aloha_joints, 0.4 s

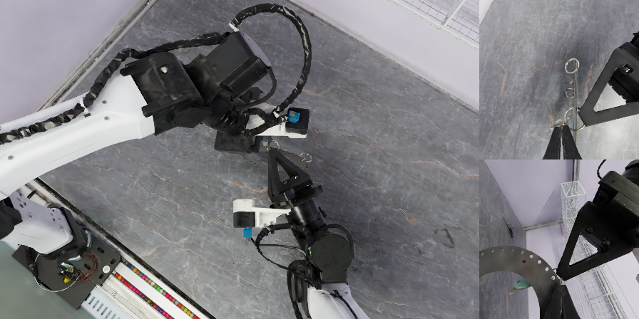R joints 39 118 45 83 -22 -75, 347 59 169, 47 87 16, 9 -22 97, 2. L joints -24 95 85 -49 16 38, 363 94 186, 32 -45 -84, -90 -42 -11, 1. Camera 169 7 769, 22 16 -96, 58 -81 0
[-0.419, 1.665, 1.482, -0.857, 0.282, 0.665, 0.02, 0.678, 2.053, 0.778, 1.441, -0.382, -1.313, 0.02]

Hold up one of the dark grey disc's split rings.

[-0.419, 1.665, 1.482, -0.857, 0.284, 0.665, 0.00, 0.679, 2.056, 0.780, 1.459, -0.370, -1.315, 0.00]
